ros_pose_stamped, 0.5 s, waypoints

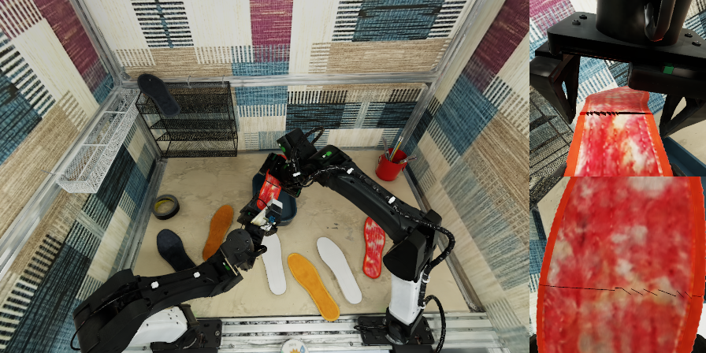R 378 38 265, 42 46 -78, -27 -76 -60, 92. L 299 61 268, 94 -34 7, -27 -84 -48, 57. Camera -94 58 866, 63 1 -78, -2 -100 -2
right_pose: {position: {x: 0.3781, y: 0.0378, z: 0.2646}, orientation: {x: -0.922, y: 0.199, z: -0.166, w: 0.287}}
right_gripper: {position: 0.0919}
left_pose: {position: {x: 0.2990, y: 0.0611, z: 0.2684}, orientation: {x: -0.624, y: 0.280, z: -0.728, w: 0.055}}
left_gripper: {position: 0.0567}

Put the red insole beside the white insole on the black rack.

right_pose: {position: {x: 0.3569, y: 0.0078, z: 0.2882}, orientation: {x: -0.931, y: 0.195, z: -0.161, w: 0.262}}
right_gripper: {position: 0.0920}
left_pose: {position: {x: 0.2925, y: 0.0698, z: 0.2413}, orientation: {x: -0.633, y: 0.326, z: -0.694, w: 0.106}}
left_gripper: {position: 0.0160}
